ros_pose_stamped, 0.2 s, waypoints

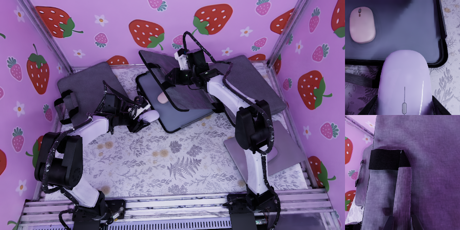R 513 5 187, 45 71 -55, 35 -70 -62, 20. L 365 127 83, 33 -65 -69, -88 -48 3, 58. Camera -89 5 910, 49 -1 -87, -4 -100 -2
right_pose: {position: {x: 0.5131, y: 0.0052, z: 0.1873}, orientation: {x: -0.876, y: -0.076, z: -0.289, w: 0.378}}
right_gripper: {position: 0.0196}
left_pose: {position: {x: 0.3653, y: 0.1268, z: 0.0826}, orientation: {x: 0.792, y: -0.465, z: 0.334, w: 0.214}}
left_gripper: {position: 0.0580}

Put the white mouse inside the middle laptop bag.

right_pose: {position: {x: 0.5132, y: 0.0053, z: 0.1874}, orientation: {x: -0.876, y: -0.077, z: -0.290, w: 0.378}}
right_gripper: {position: 0.0000}
left_pose: {position: {x: 0.3834, y: 0.0988, z: 0.0716}, orientation: {x: 0.799, y: -0.452, z: 0.343, w: 0.200}}
left_gripper: {position: 0.0530}
